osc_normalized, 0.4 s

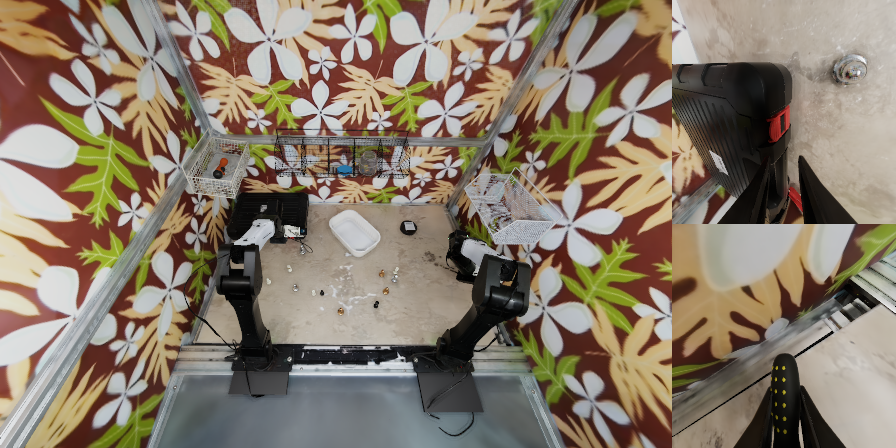R 259 -497 82, -22 -67 -71, -85 49 -20, 27. L 471 296 89, 45 0 -89, -89 0 -45, 31. Camera -116 66 895, 63 -1 -78, 0 -100 1

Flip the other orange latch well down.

[0.000, 0.000, 0.000, 0.000, 0.000, 0.000, 1.00, 0.012, -0.057, -0.015, -0.003, -0.002, -0.004, 0.34]
